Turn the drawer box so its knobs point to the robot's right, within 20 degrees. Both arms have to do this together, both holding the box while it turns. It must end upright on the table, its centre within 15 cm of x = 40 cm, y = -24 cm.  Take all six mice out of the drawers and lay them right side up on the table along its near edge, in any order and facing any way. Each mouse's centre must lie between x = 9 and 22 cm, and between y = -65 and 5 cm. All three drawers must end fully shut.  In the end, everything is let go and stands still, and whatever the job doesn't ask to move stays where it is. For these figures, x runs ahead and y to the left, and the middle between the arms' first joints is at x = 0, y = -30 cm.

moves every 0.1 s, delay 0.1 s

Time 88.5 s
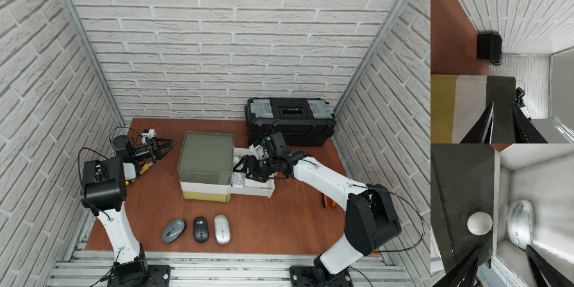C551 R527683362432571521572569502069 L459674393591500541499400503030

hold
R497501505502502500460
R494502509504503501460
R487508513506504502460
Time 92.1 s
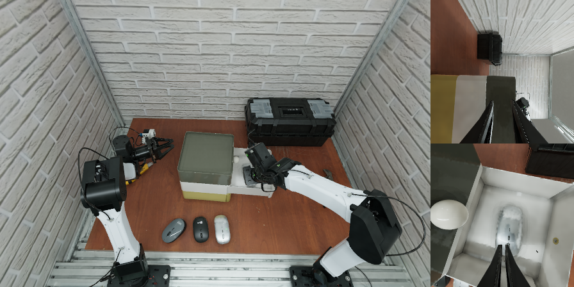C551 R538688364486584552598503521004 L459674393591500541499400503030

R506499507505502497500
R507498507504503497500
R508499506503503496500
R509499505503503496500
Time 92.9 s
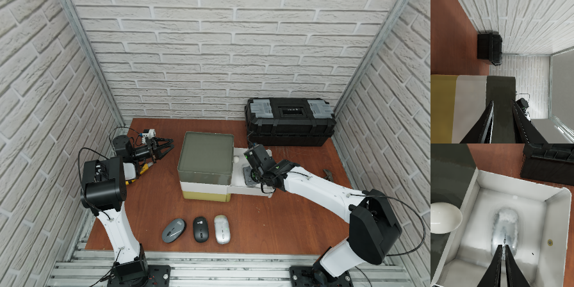C551 R539688366489582556598500519004 L459674393591500541499400503030

hold
hold
hold
hold
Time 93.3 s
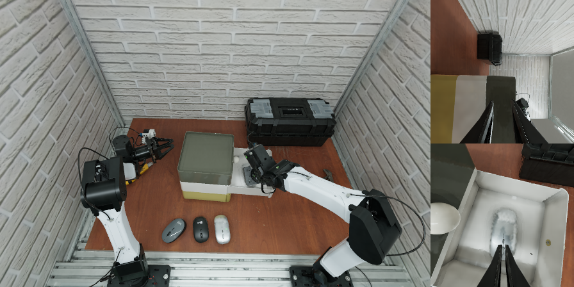C551 R540688366490582556598499519004 L459674393591500541499400503030

R500502497498499500540
R499503495497499500540
R501507489487498501540
R504511483476497502540
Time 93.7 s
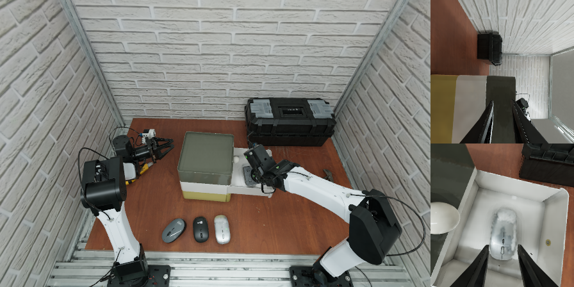C551 R540688365490583554598499520052 L459674393591500541499400503030

R501514493475497504530
R497514504478497506510
R492515514490498505500
R489514522500500505500
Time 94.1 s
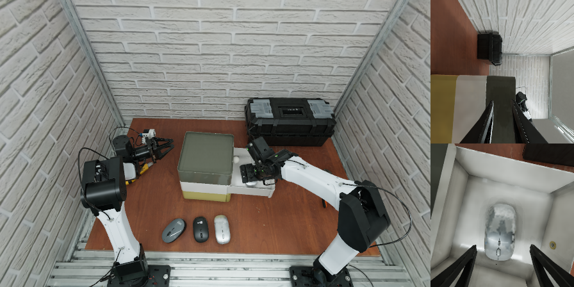C551 R542694368489592537598505518082 L459674393591500541499400503030

R491512514501500503500
R494510509500500502500
R496507502
R497504500
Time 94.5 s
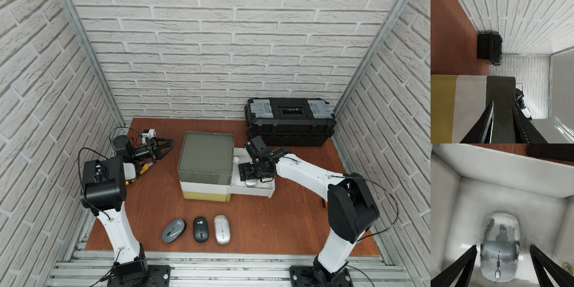C551 R541698371489592537598505518082 L459674393591500541499400503030

R497501500
R497501500
R497501499
R497501499
R497501499
R497501499
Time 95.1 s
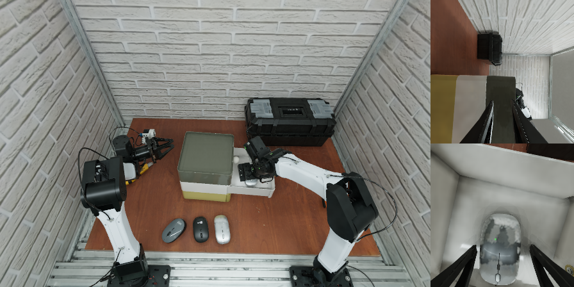C551 R540698371488592537598505518082 L459674393591500541499400503030

R498500499
hold
hold
hold
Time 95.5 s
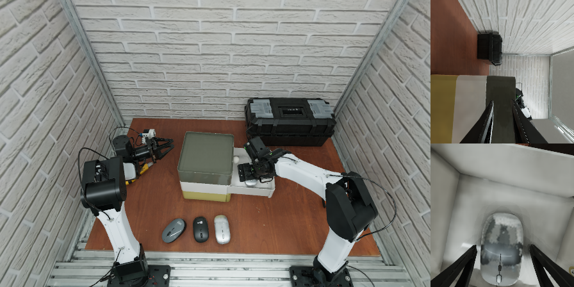C551 R540699370487592536598506518082 L459674393591500541499400503030

hold
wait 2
R500498500500500500460
R500498500500500500460
R501498499500500500477
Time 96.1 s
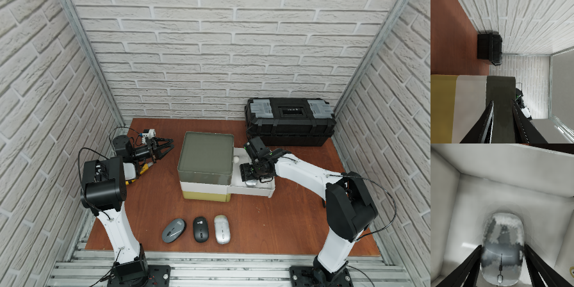C551 R540699370487592536598506518056 L459674393591500541499400503030

R501498498499500499486
R503494496498500499486
R506489494497500498486
R508474493496499497490
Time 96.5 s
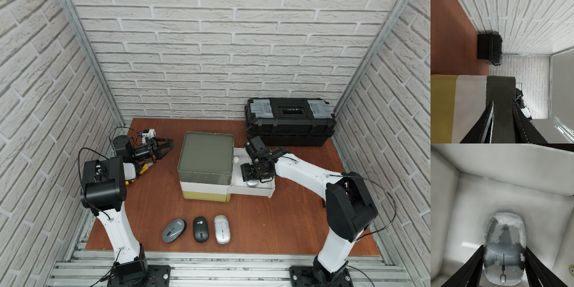C551 R540698369488593534598506518056 L459674393591500541499400503030

R510460493496499497490
R511448495497501498490
R513444493498502499490
R509449474500504499490
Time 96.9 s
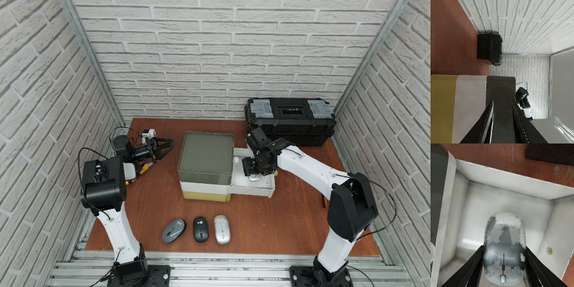C551 R541686371490594533598505518056 L459674393591500541499400503030

R504455456502506499490
R496467436503507500490
R488479426505506501490
R490493421503507500490
